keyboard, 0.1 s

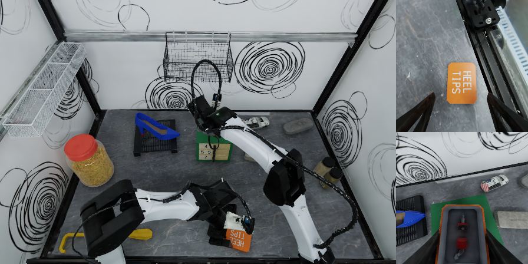R 70 674 609, 15 70 69, 98 0 -22, 62. L 121 801 234, 55 82 -17, -30 0 -95, 90. Camera 861, 1 76 64, 100 -1 0

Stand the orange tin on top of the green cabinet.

R> x11
